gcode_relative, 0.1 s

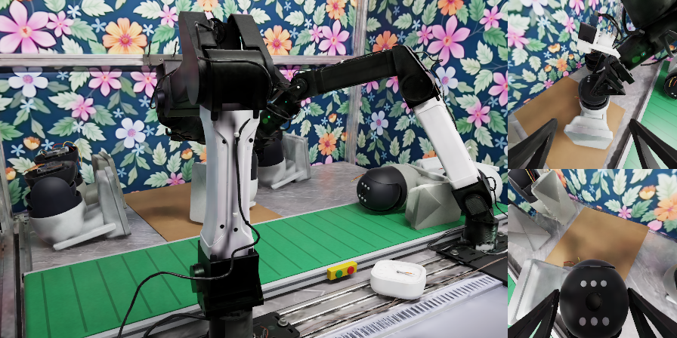R 482 11 164, 51 49 -71, 55 -82 -17, 91. L 406 125 227, 56 -73 -40, -80 -60 -2, 96. Camera -436 544 411, 81 -51 -27, -53 -85 1

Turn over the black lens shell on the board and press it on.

T1 G91 G1 X0.0 Y-0.1 Z-0.5 A0.0 B0.0 C0.0 S81.4
T2 G91 G1 X0.0 Y0.0 Z0.0 A0.0 B0.0 C0.0 S96.0
